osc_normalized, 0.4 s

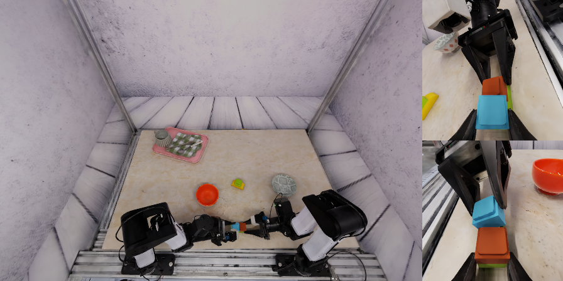R 138 -102 25, -1 94 -35, 100 1 0, 30. L 130 -35 50, 25 -87 -42, -88 -2 -47, 31. Camera -95 51 895, 65 1 -76, 1 -100 0

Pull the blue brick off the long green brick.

[0.002, 0.002, 0.000, 0.003, 0.002, 0.002, 1.00, 0.002, 0.000, 0.002, 0.000, 0.000, 0.000, 1.00]
